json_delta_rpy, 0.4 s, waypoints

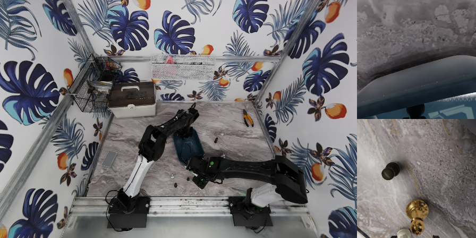R 116 -55 58, 12 13 -98, 76 -65 0, 29. L 394 23 46, 13 4 -99, -9 -99 -5, 11. Camera -127 58 887, 62 0 -78, 0 -100 0

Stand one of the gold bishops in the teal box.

{"right": {"position": {"x": 3.7, "y": 4.9, "z": -23.1}, "rotation": {"roll": 0.9, "pitch": -0.4, "yaw": -0.2}, "grip": 0.33}, "left": {"position": {"x": 8.6, "y": -6.6, "z": -4.9}, "rotation": {"roll": -3.2, "pitch": -3.9, "yaw": 0.6}, "grip": 0.07}}
